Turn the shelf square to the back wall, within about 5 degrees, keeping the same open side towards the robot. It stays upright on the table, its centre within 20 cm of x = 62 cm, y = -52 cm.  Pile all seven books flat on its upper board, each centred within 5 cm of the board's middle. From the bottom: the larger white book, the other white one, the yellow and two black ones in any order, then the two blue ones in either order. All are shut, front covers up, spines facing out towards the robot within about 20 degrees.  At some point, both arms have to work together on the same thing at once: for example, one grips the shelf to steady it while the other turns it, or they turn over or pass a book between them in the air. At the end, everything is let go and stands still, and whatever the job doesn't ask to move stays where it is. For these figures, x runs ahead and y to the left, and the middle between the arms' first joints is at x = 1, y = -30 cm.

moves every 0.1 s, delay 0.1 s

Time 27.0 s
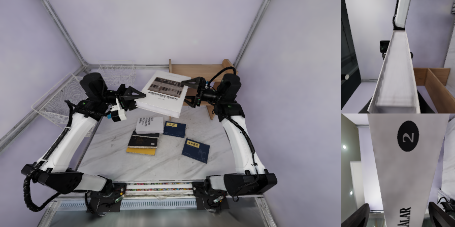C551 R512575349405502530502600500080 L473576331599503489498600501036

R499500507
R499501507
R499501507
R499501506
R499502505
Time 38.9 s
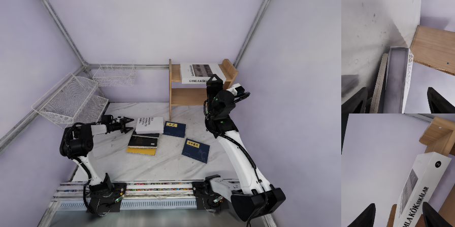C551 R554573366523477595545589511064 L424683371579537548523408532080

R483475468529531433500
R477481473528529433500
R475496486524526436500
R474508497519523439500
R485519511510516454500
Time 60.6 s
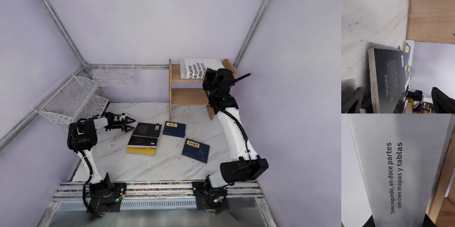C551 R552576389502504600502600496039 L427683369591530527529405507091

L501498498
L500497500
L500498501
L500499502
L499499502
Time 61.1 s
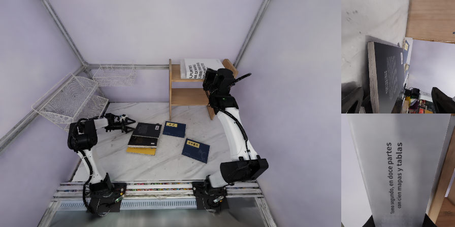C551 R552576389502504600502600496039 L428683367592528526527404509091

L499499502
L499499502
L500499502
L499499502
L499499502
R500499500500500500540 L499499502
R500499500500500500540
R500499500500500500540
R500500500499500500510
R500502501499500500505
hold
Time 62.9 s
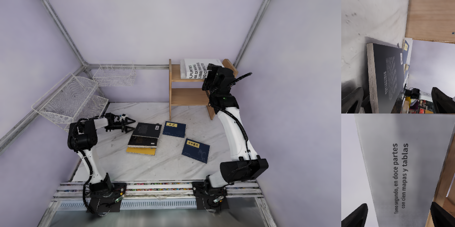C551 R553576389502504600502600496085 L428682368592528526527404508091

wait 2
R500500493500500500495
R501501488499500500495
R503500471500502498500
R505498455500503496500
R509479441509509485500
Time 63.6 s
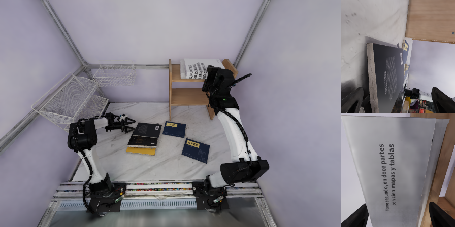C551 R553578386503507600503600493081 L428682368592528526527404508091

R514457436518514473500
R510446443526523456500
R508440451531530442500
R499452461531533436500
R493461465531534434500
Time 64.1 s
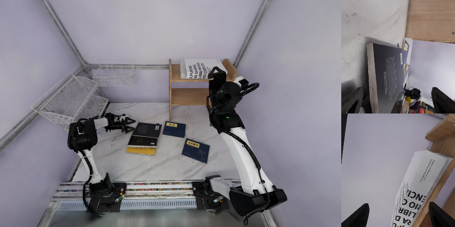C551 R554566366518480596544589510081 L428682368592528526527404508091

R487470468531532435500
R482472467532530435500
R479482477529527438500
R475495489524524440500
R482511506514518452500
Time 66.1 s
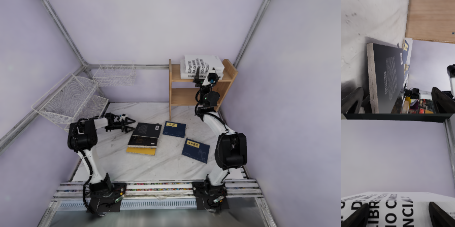C551 R547575392503438578600498495081 L428682368592528526527404508091

R473551462477494485500
R453577485463489477500
R432611504450482469500
R423640513440478465500
R424648495439474464500
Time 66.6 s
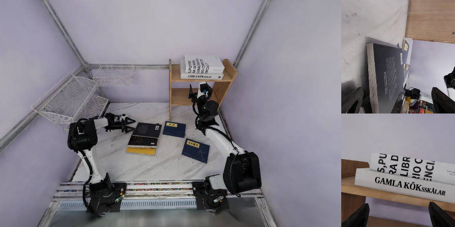C551 R535596382485469594597478508081 L427682368592528526527404508091

R430642474443471466500
R437632454445467468500
R441624441446463470500
R447612436445459474500
R451603433443457478500
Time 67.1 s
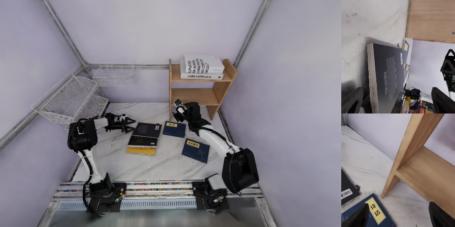C551 R509643372454545577571467562081 L427682368592529526527404508091

R457586436444459484500
R461572435445462489500
R463556454459470495500
R465544474472477499500
R474539494489488502500
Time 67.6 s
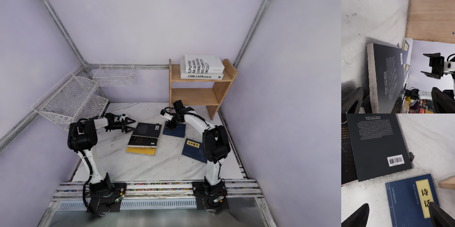C551 R493672362445582517534503594081 L427682368592529526527404508091

R480536509501496504500
R492534499499499503500
R498536488494499500500
R500530483492499499500
R500522483492499499500
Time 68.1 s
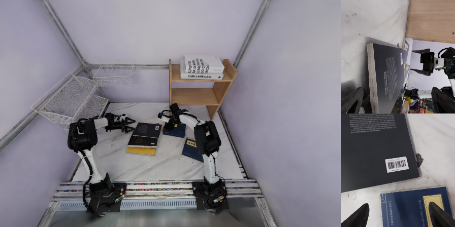C551 R488684364444582512529505596081 L427682368592529526527404508091

R499514485493499500500
R498510487494499500500
R499510486494499500500
R499510486494499500500
R499510487494499500500
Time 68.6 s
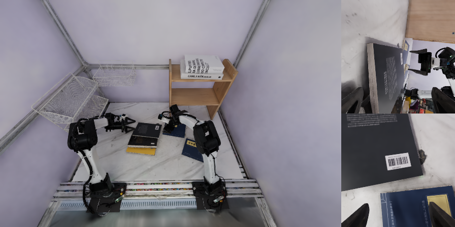C551 R489686363444582511529507596081 L427682368592529526527404508091

R498507490495499500500
R499504493496500501500
R500502494497500500500
R501501496
hold
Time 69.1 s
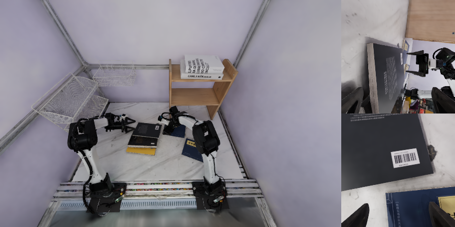C551 R488689360444583507528511595081 L427682368592529526527404508091

hold
hold
hold
hold
R497499503 L500501503501499501500
R495500505502500500500 L500502506502499501500
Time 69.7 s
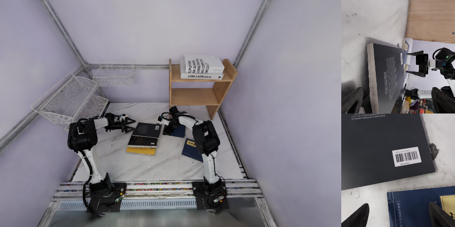C551 R488689360445583506528512595081 L427682368592529526527404508091

R491503507503499501500 L501505508502499501500
R487504510504498501500 L502508507501498501500
R485505512505498501500 L504509508
R484504514505498501500 L505509508499497500500
R485501514505498501500 L511508507498498499500
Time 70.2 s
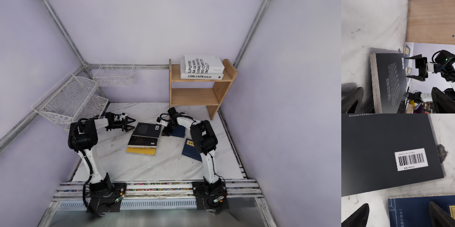C551 R486692359445583504526513596081 L427683371591529530529404504091

R488499514505499501500 L517506507497498499500
R492498511505499501500 L521504506497499499500
R495497509504500500500 L523503505497499499500
R497497509504500500500 L523502503497499499500
R497498509504500500500 L523501502498499499500
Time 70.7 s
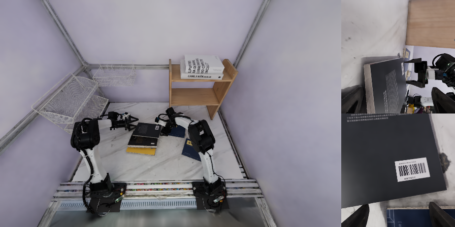C551 R483693360444583504524512596081 L432685374591529530529404505091

R497498509504500500500 L522498500498500497500
R497497509503500500500 L521495497499502496500
R498497508503500500500 L516492494499502495500
R499498507503500500500 L512488492499503494500
R500498504 L508489491499502495500
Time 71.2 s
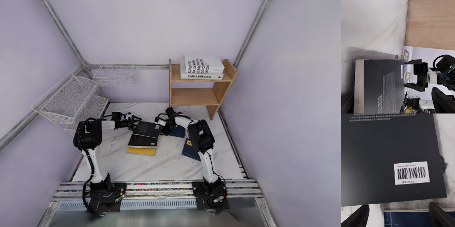C551 R482693361444583505524511596081 L438685375591528530527404506091

R500498503 L506490490499503496500
R499498503 L506490491500503496500
R499498502 L506490491500503497500
R499498502 L506490491500503497500
L506490491500503497500
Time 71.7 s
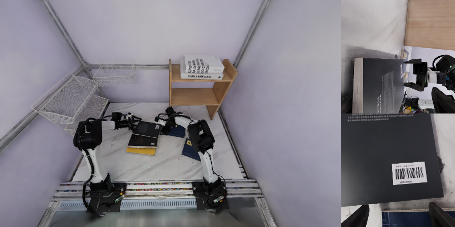C551 R482693362445583506525509596081 L438685375591527530526404507091

L506490491500503497500
L505490492500502497500
L505490495
L504491498
L503492500
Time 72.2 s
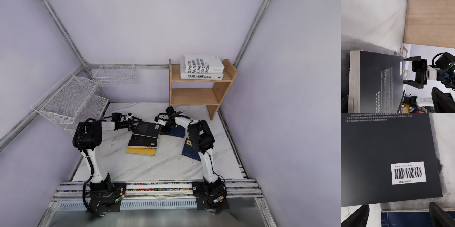C551 R482692363444583507525509597081 L439684373592526529524403508091

L503494500
L502495500
L501497501
L501498500
hold
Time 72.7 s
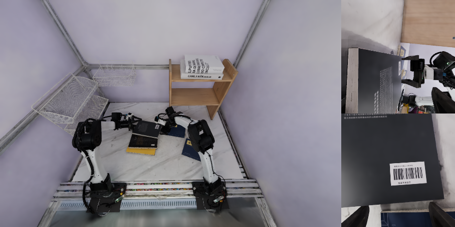C551 R482692363444583507525509597081 L439683373593524528523403507091

hold
hold
R501501498499500500480 L500500500500500500460
R501501498499500500480 L500500500500500500460
R503500495499499500489 L500500500500500500460
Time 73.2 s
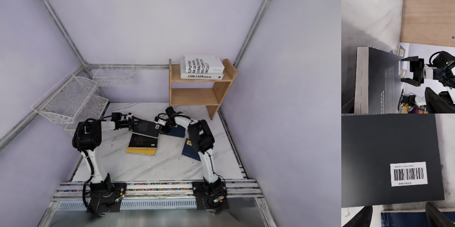C551 R482692363444583507524509597067 L440682373593524528523403507062

R505499492498497499500 L499501500499500501460
R518491484498495499500 L499500498497500501460
R531482478497493499500 L499498495495500500477
R551472468496495500500 L498487492492500500490
R567460464496497502500 L497477490490500500490
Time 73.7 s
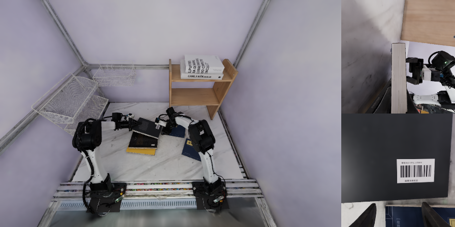C551 R486692359445584503520510598061 L440683371593525526522403511011

R570452469494509503500 L494458494495500501490
R564451477492519505500 L491444500500500503490
R542445491488536509500 L494438510520503511490
R526440503484549514500 L499440516535505519490
R513432508484553519500 L514447515551510527490
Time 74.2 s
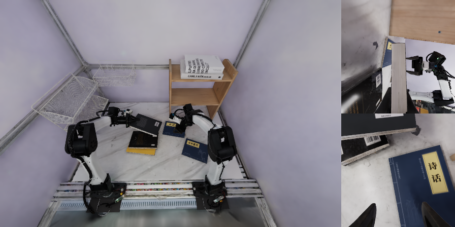C551 R509674356443581513541514590061 L440665370593527525527404506011

R508427509485552522500 L528453513562514533490
R508424504487548526500 L539453505566517535490
R510422502488546528500 L540449501568518535490
R512419499489544531500 L536442497568517533490
R513418496489541533500 L532436495569516531490
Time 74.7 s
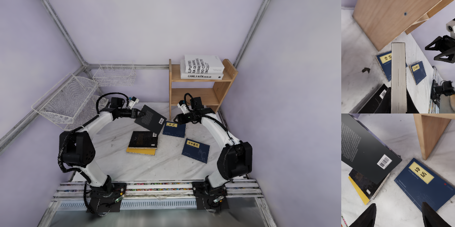C551 R511646359439569538576539551061 L456646368588539527546439436011

R514418491490538536500 L530432491570515529490
R514416488490536538500 L529428488571515528490
R514414482491533540500 L526425488573513526490
R515414478492531542500 L525422490575512525490
R517413473492528544500 L521420491576510524490
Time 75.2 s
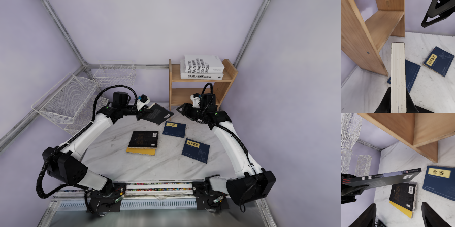C551 R515618354436550558566574510061 L472624356585540533528518406011

R518413470493526546500 L519416492578508522490
R519414463494521546500 L516411489579505521490
R518415458495517547500 L513405486580503519490
R510418450499504540500 L510396479578500515490
R501421444504493534500 L506390473576499510490
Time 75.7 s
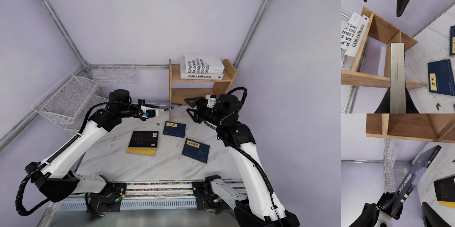C551 R520589339434522571520597489061 L484602343585531541495584446011

R487437462508479520500 L502401473559498501490
R475453480512469508500 L499413476543498494490
R481470510510478501500 L496436490525496490490
R490487534504490498500 L496454502512495489490
R499496527503499498500 L495464511508493490490
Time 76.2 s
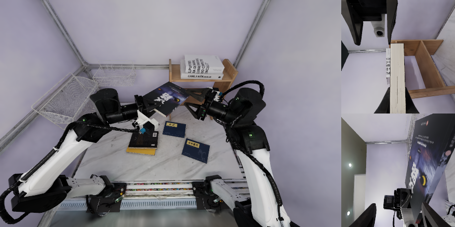C551 R515569331416503554501600496061 L489580328590514541487599494011

R503494511505502499500 L495466512507492490490
R505487493508502499500 L495466513508492490490
R505486491508502500500 L495465513509492490490
R505487492508502500500 L495465513509492490490
R505488493507502500500 L495465513510492490490
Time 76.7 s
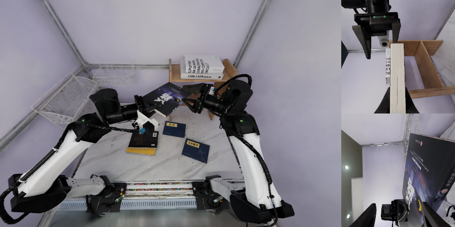C551 R514572339416506553503600493061 L488580328590515541488599492011

R505490495506502500500 L496466512509493491490
R503493498505502500500 L497472510508495492490
R502497502 L499480508506497494490
R501500503 L500491506504498497490
R501502503 L501498505
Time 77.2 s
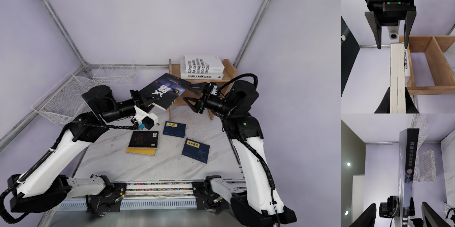C551 R515568336416502554502600499061 L487571330588505547495600499011

R500503502 L501500503
R500503502
R500504502
R500504502
R500504502
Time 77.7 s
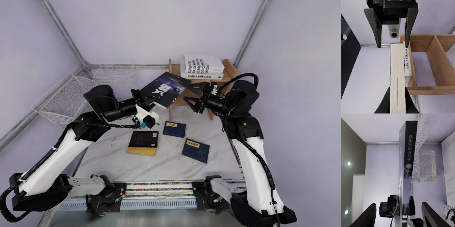C551 R515568336416502554502600500061 L488571331588504547496600499011

R500502501
hold
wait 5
R499499508500503500500
R498497517502508500500
R489498523502507500500
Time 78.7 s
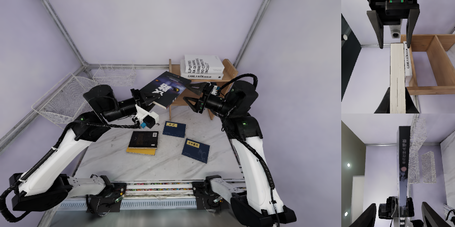C551 R515569338417503556502600499061 L488571331588503547496600500011

R480500527502505500500
R476501520501500500500
R478500511500497500500
R487494502502497500500
R493489498504498501500
